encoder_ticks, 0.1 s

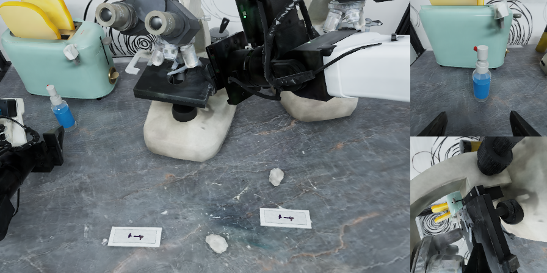R joints 32 98 71 -5 -5 89, 414 -14 197, 67 54 -52, -42 -31 -85, 0. L joints 8 105 18 74 12 3, 393 327 76, 97 -7 -23, -7 -100 1, 72. Camera -59 3 553, 66 -1 -75, -4 -100 -2
2416,3160,2852,1988,1990,3057,0,2144,3245,2252,2887,2187,2085,72

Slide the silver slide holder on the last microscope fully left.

2370,3039,2743,1997,2006,3036,0,2144,3245,2252,2887,2187,2085,72
